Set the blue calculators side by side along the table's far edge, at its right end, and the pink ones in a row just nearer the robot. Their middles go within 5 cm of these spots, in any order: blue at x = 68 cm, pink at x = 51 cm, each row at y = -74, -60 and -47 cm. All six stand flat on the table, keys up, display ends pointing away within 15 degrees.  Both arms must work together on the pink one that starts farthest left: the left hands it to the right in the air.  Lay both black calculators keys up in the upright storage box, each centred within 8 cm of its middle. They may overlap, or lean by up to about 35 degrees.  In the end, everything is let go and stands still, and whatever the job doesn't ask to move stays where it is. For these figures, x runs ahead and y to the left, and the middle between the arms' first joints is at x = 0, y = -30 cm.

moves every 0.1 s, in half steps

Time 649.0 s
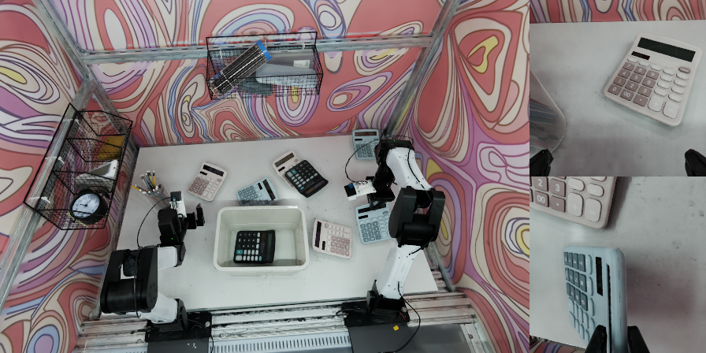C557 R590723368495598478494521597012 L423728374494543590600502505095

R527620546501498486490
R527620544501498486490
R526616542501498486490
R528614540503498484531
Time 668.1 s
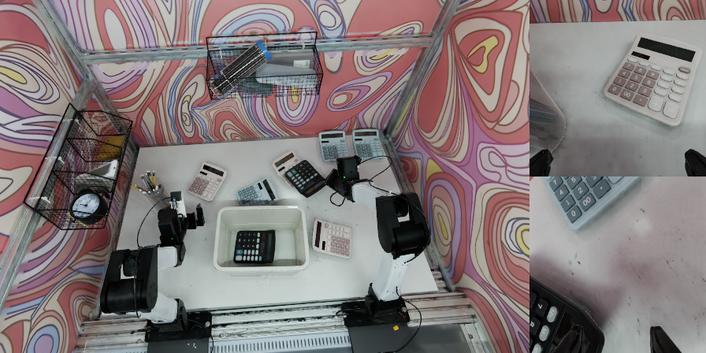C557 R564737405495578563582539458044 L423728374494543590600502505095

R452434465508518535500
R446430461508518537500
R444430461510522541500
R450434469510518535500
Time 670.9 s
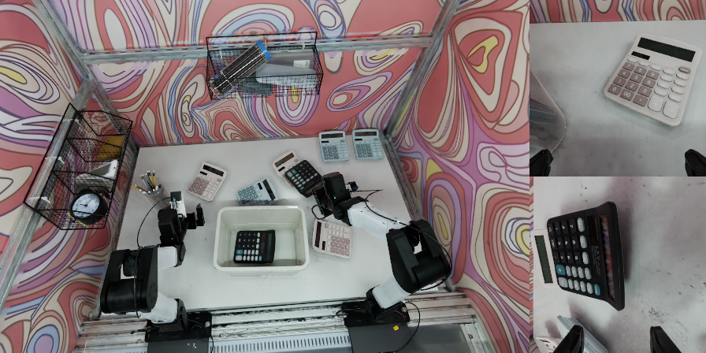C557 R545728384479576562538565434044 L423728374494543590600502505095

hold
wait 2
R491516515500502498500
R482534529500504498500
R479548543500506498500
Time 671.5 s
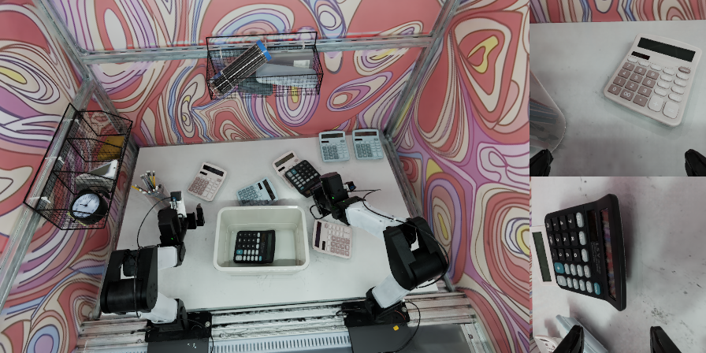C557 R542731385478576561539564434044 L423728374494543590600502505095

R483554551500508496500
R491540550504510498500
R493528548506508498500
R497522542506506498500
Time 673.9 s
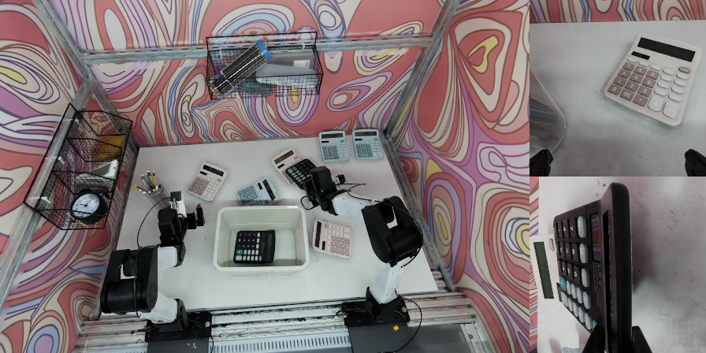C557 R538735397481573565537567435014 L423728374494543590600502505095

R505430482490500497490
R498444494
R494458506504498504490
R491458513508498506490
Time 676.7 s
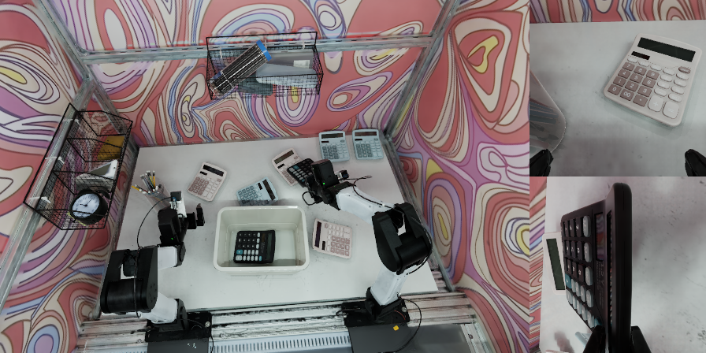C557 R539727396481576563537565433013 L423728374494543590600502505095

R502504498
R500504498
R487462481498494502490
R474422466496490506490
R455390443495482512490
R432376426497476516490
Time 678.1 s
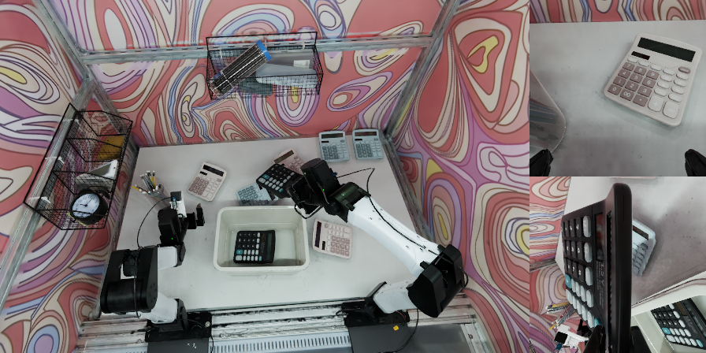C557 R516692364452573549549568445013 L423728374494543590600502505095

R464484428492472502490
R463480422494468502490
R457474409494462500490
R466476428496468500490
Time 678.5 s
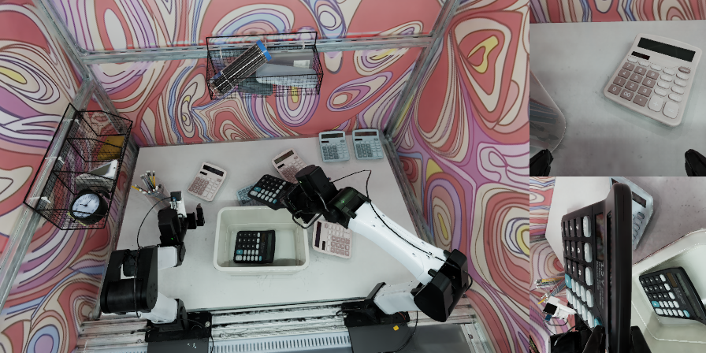C557 R511689354447575540556566450013 L423728374494543590600502505095

R466476428498466498490
R467484420498462494490
R467486416496460492490
R465486410499454488490
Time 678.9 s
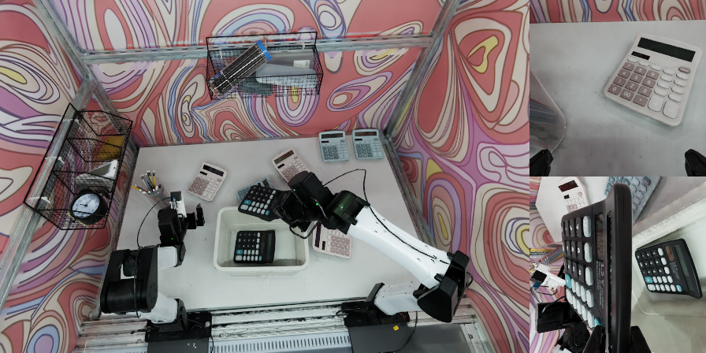C557 R505686344444576532564565459013 L423728374494543590600502505095

R467490410499450484490
R476498430499460486490
R474524438497460478490
R471548446498460468490
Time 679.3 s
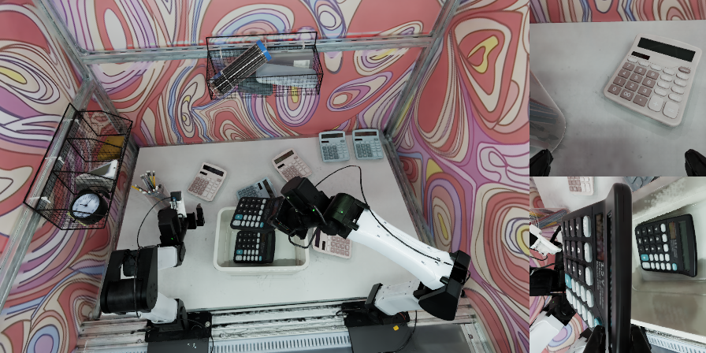C557 R501683334443579523574561473013 L423728374494543590600502505095

R465576458496462462490
R470592474498468460490
R481592489498476462490
R488594499500482468490
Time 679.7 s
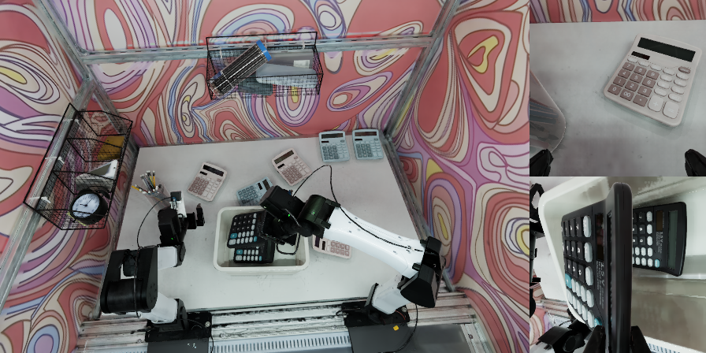C557 R496694331454588515586548483013 L423728374494543590600502505095

R490592503500486472490
R492598505499488476490
R494582502497490480490
R498592498497492482490
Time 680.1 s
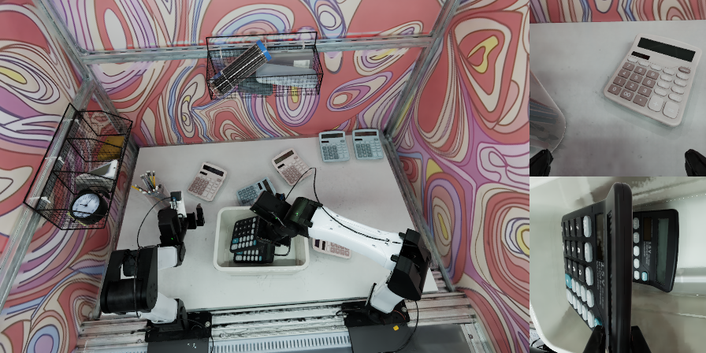C557 R495706333464592514591538486013 L423728374494543590600502505095

R498592498497492486490
R500578494497494490490
R502572492496494492490
R507560490498494494490
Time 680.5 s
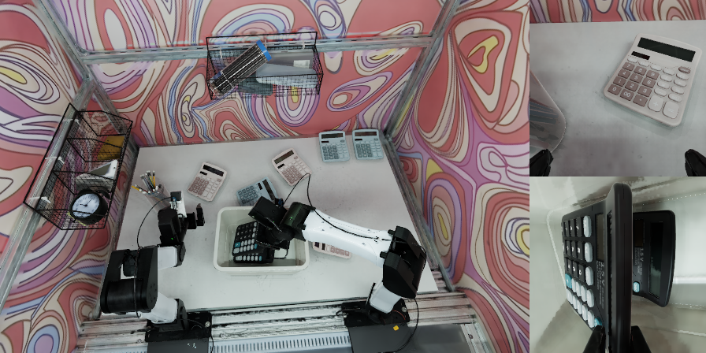C557 R495715333467593513593535486013 L423728374494543590600502505095

R511560487498494496490
R517560485498494496490
R517552485498494496490
R517538487498494498490
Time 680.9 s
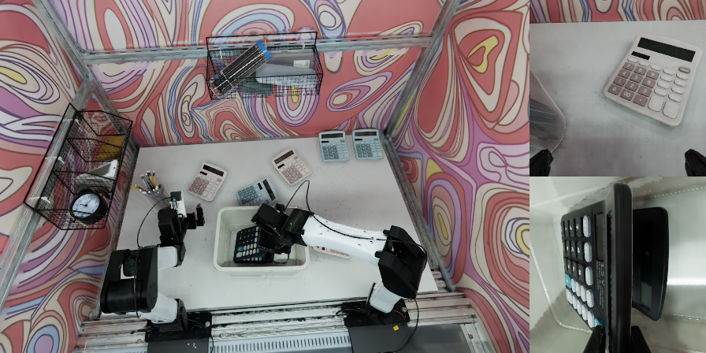C557 R496722333467593513593535487013 L423728374494543590600502505095

R519532487498494498490
R521530485496496496490
R523532483494496494490
R525536482495496492490
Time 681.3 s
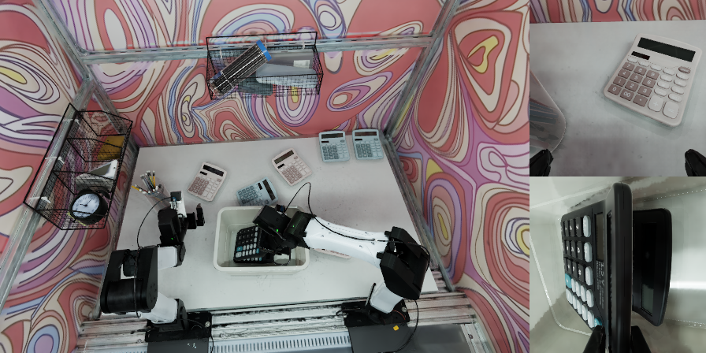C557 R496723333464592515592537488013 L423728374494543590600502505095

R527540480495496490490
R531542478493496490490
R533542480493496488490
R533540480491496487490
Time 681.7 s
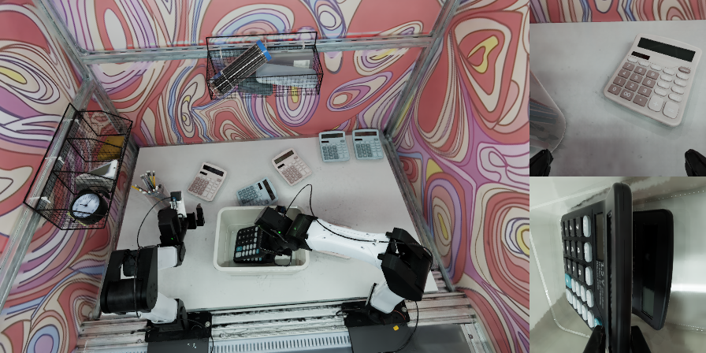C557 R496723333463591516591539488013 L423728374494543590600502505095

R531538478491496485490
R531538478491496485527
R531538478489496485527
R531536478491496485521
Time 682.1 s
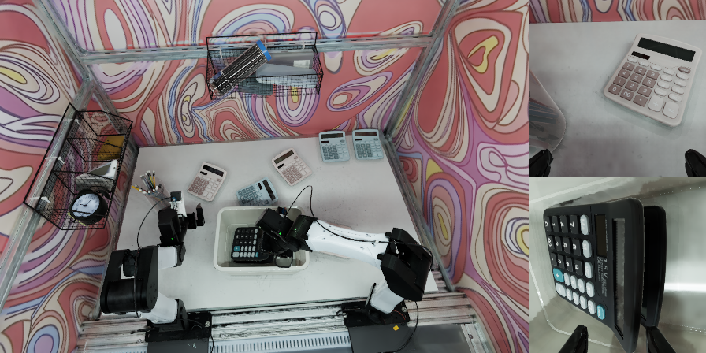C557 R498726332464592515592537488038 L423728374494543590600502505095

R523526483493496488500
R513516487495496492500
R506510492496498496500
R502508494
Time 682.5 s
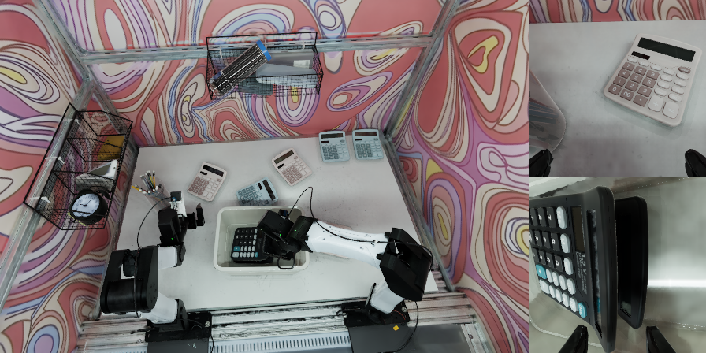C557 R500727330468594513594534489038 L423728374494543590600502505095

R500506496
R500506498
R498504498
R498504498
hold
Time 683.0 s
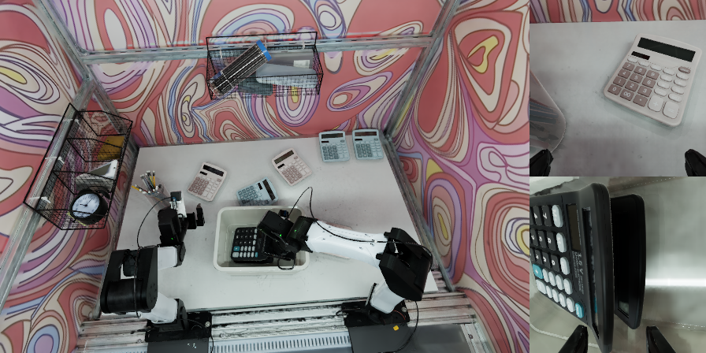C557 R501728330468594512594533489038 L423728374494543590600502505095

hold
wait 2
R508476498
R516454495
R518414493502500504525
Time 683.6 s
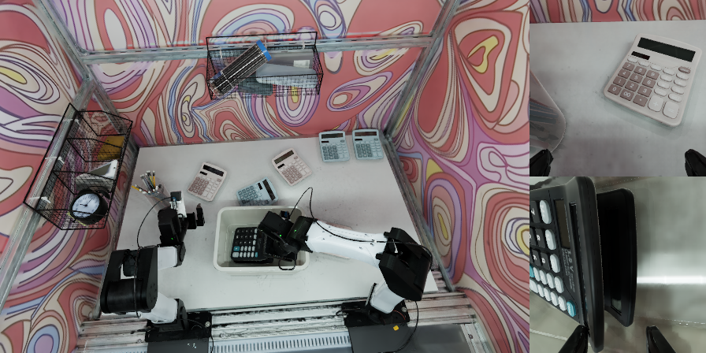C557 R502728329471595510595530488044 L423728374494543590600502505095

R512372497505498510525
R520346503511498515513
R536346506513496511500
R568386504510498501500
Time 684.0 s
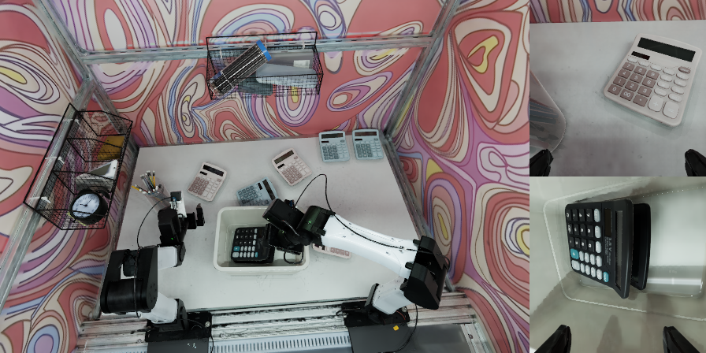C557 R504707330464592514592538491063 L423728374494543590600502505095

R586422503506500492500
R596448500507500486500
R600466498505500482500
R600474496505500482500
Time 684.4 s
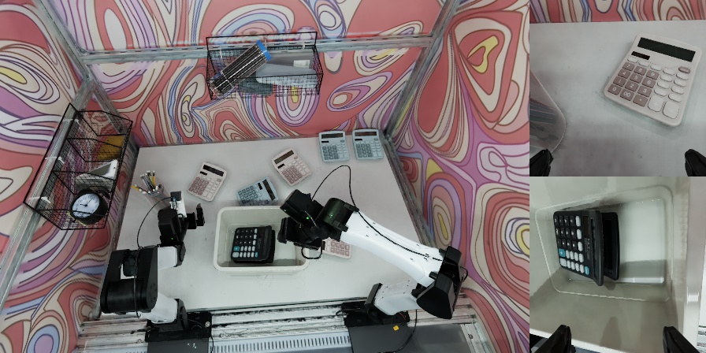C557 R517701330469594515594533490063 L423728374494543590600502505095

R602482496505502480500
R605498490501502476500
R605512484500502474500
R605518482498502474500
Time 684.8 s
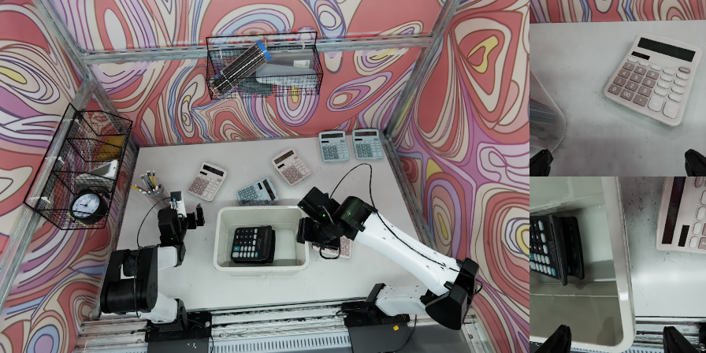C557 R531701329479597514596523487063 L423728374494543590600502505095

R602526478496502474500
R598530478496502474500
R592534476494502472500
R577548483494502474500
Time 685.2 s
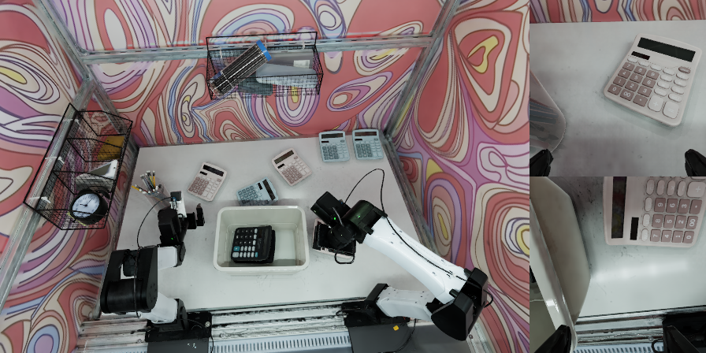C557 R545708325491599509598511484063 L423728374494543590600502505095

R563560490495504478500
R551568493495504480500
R526570508503504486500
R503566520508502495500
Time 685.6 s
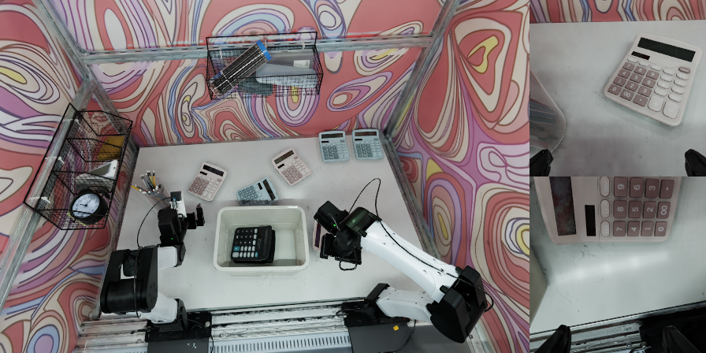C557 R552719322501600502598499482063 L423728374494543590600502505095

R492564530510502497500
R488550529510504499500
R488538527512504501500
R491532523512504503500
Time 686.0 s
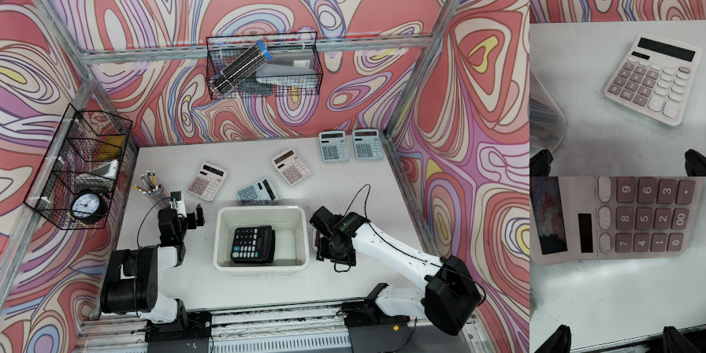C557 R551730324503600503598498482063 L423728374494543590600502505095

R495528520512504503500
R497524518510504501500
R497518516508504500500
R497514516508504498500
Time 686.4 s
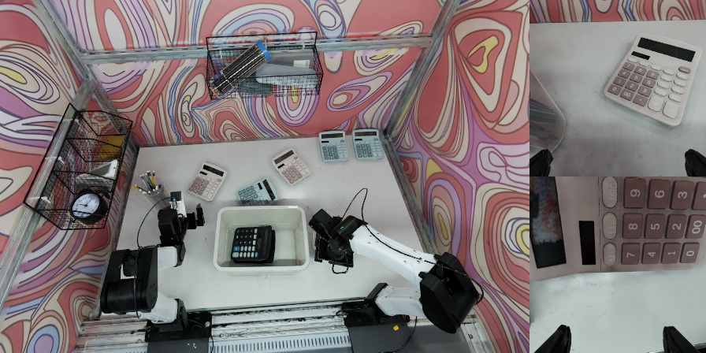C557 R550734325502600504598499482063 L423728374494543590600502505095

R499514514508504498500
R501514512506504498500
R501516510506504498500
R501510510506504498500
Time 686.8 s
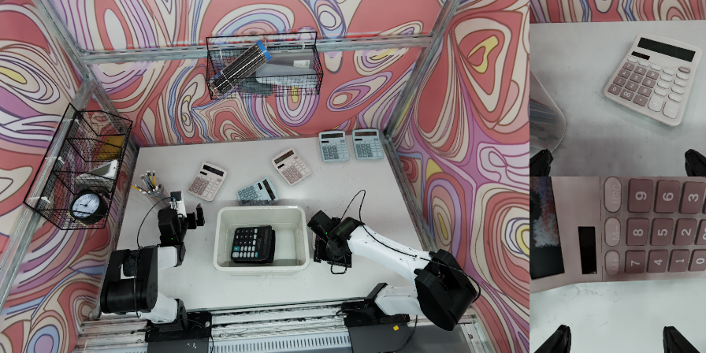C557 R550737326502600505598499481063 L423728374494543590600502505095

R502504508506504498500
R502498508506504498500
R504496506506504498500
R504496506504502498500
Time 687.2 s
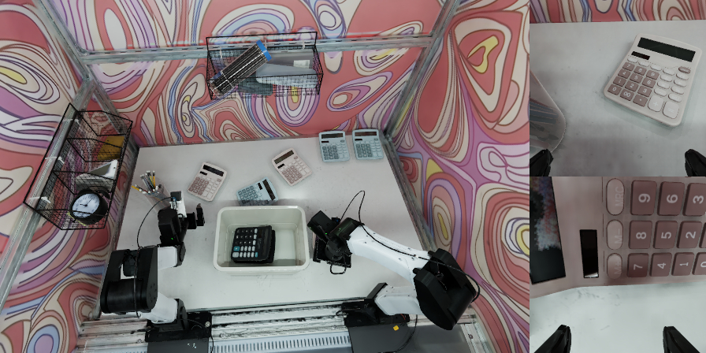C557 R549738326501600505598500481063 L423728374494543590600502505095

R506496504
R504496504
R504496504
R502496502
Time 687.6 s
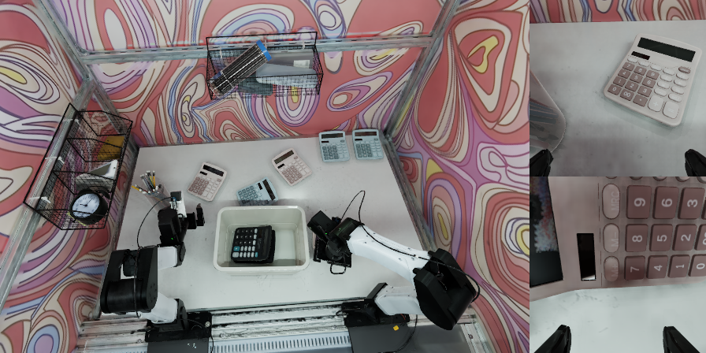C557 R550738327502600506598499480063 L423728374494543590600502505095

hold
hold
hold
hold
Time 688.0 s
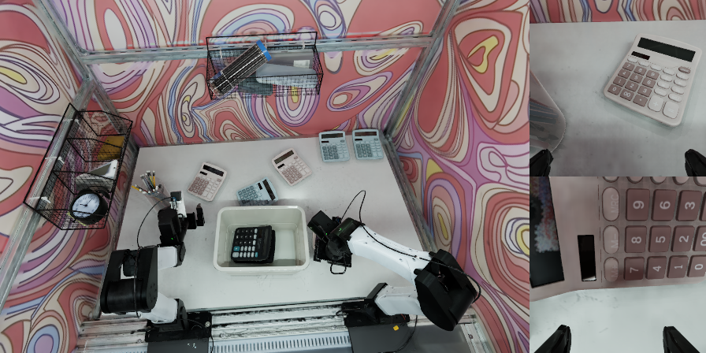C557 R550737327502600507598499480063 L423728374494543590600502505095

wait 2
R502512498
R502524498
R502534498
R500540500
R498540504
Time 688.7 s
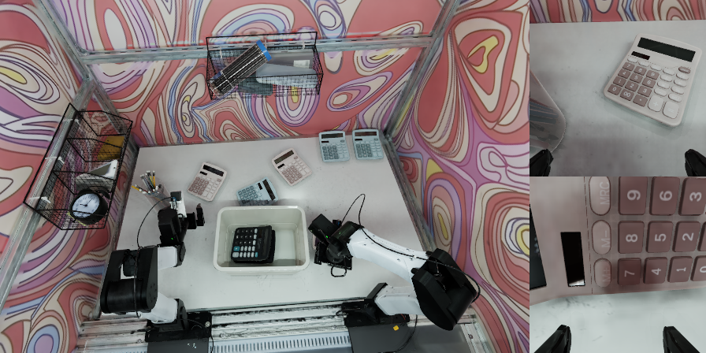C557 R551741326503600507598499480063 L423728374494543590600502505095

R496538506
R494526508
R494516508
R499510522
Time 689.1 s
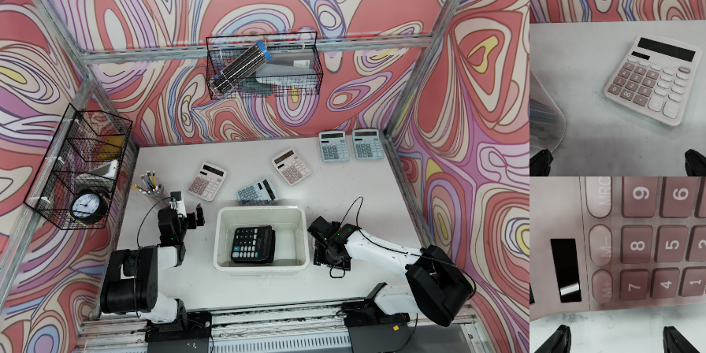C557 R550744326502600507598499480063 L423728374494543590600502505095

R504508534
R499508550500512498500
R486500563502524500500
R480496573504536502500
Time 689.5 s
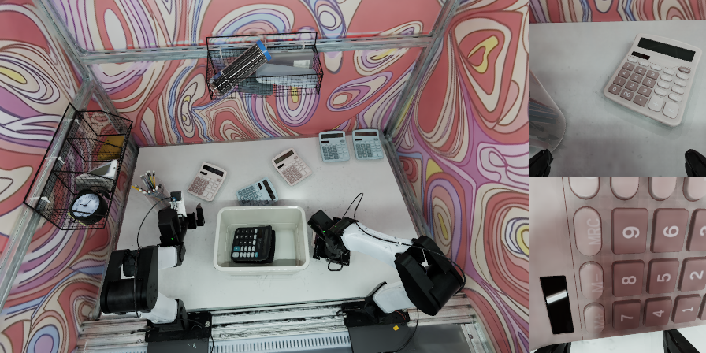C557 R551746332504600505596497473063 L423728374494543590600502505095

R483496577504546502500
R491498576504550502500
R497500574504552502500
R504500570502552500500
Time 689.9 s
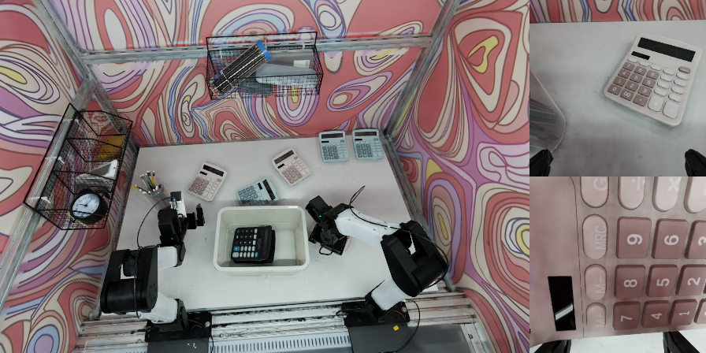C557 R550745343505600505587499450063 L423728374494543590600502505095

R508502571502554500500
R512502569500554500500
R518504563500554498500
R524504560498552498500
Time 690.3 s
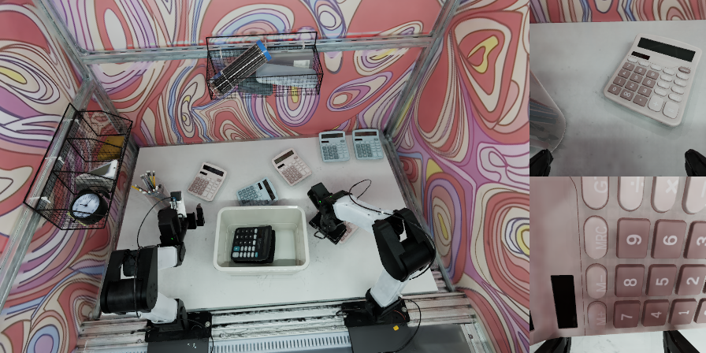C557 R551745353505600506573500432063 L423728374494543590600502505095

R529504558498552498500
R535504556496552498500
R537506552496554498500
R539506546496552498500
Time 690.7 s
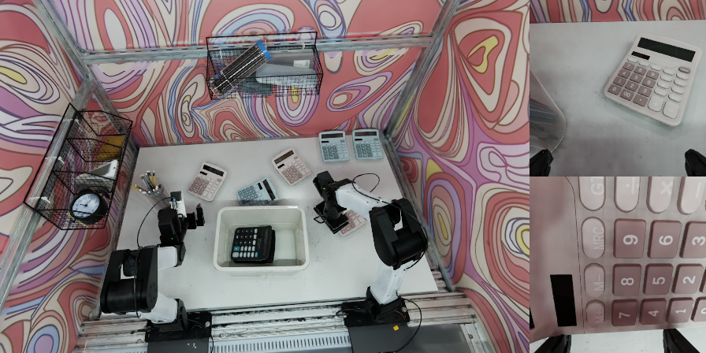C557 R555744363506600504550501413063 L423728374494543590600502505095

R541508543496550498500
R530508526494536498500
R519508511494522496500
R498498496494510496500
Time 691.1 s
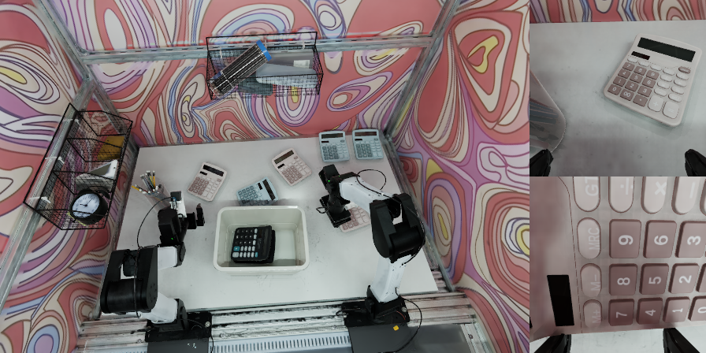C557 R559744368506600503534501406063 L423728374494543590600502505095

R483490489494504496500
R487464491496504498500
R488442493
R496450496
